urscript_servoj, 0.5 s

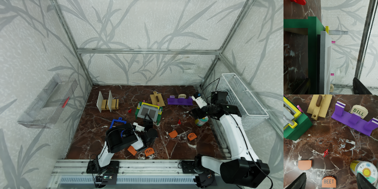R joints -8 70 70 -61 -18 -30, 290 -294 232, 51 25 -82, 44 -90 1, 76. L joints -64 117 41 66 -70 -99, 304 19 109, 99 7 -9, 8 1 100, 65. Camera -115 62 886, 64 -1 -77, 0 -100 1
servoj([-0.1457, 1.2140, 1.2271, -1.0676, -0.3159, -0.5254]) # right
rq_move(51) # right
servoj([-1.1144, 2.0337, 0.7125, 1.1520, -1.2211, -1.7300]) # left
rq_move(80) # left

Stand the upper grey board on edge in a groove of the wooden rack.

rq_move(50) # right
servoj([-1.1144, 2.0379, 0.7135, 1.1574, -1.2149, -1.7238]) # left
rq_move(92) # left
